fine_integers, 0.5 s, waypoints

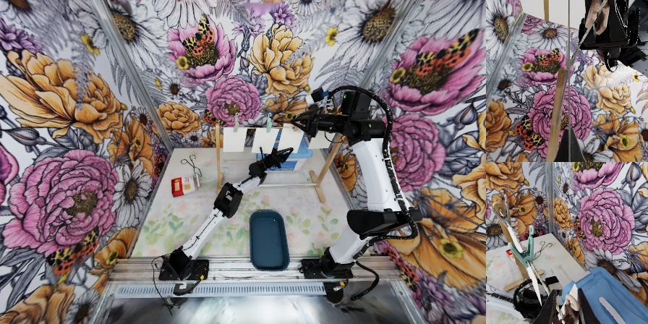R 426 -147 465, 54 80 -25, 84 -54 8, 21. L 433 -172 297, -1 -71 70, -97 17 16, 2. Camera -67 58 795, 65 -1 -76, -1 -100 0
42633,-14674,46451,-18439,-10805,-14904,2063,43324,-17225,29661,6651,-5384,12571,168

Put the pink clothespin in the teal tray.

42737,-14655,46254,-18499,-10747,-14796,1660,43098,-16998,30528,6465,-5445,12677,51
